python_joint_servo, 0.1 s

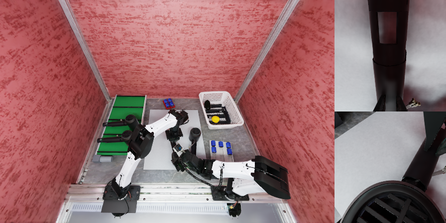R joints 66 79 28 9 16 16, 185 -12 63, 54 53 -65, 69 -72 -1, 73. L joints -43 129 111 -76 5 -56, 296 8 62, -11 -1 -99, 22 -98 -1, 10. Camera -119 57 893, 63 0 -78, 0 -100 1
right.servo_j([1.145, 1.382, 0.481, 0.153, 0.276, 0.274])
right.gripper.move(0.073)
left.servo_j([-0.745, 2.257, 1.934, -1.319, 0.084, -0.973])
left.gripper.move(0.010)

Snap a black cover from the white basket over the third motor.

right.servo_j([1.144, 1.382, 0.477, 0.156, 0.269, 0.258])
right.gripper.move(0.033)
left.servo_j([-0.744, 2.216, 1.915, -1.307, 0.080, -0.979])
left.gripper.move(0.050)
